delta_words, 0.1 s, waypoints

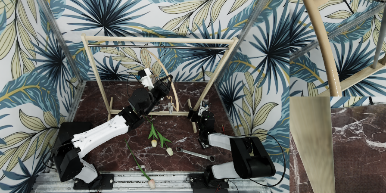R 365 767 497, 13 36 92, 99 1 -14, 93. L 118 427 441, 63 -25 74, 19 -87 -45, 7. Camera 881, 2 79 62, 100 -2 0

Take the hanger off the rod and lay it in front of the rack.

R right 0 L left 5 down 1 away 8 tipaway 7 tipleft 3 close 7
